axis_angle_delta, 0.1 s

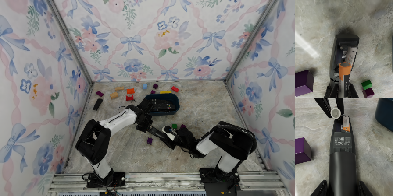R 227 -29 18, 50 70 -51, 82 -58 0, 39. L 277 66 69, 12 -30 -95, 86 -44 25, 13. Camera -118 68 882, 61 0 -80, -3 -100 -2

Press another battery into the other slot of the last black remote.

right position: 0.0 0.0 0.0; gripper: 0.0
left position: -0.4 -0.2 -0.9; rotation: -0.99 -0.04 -0.14 0.8; gripper: 0.0
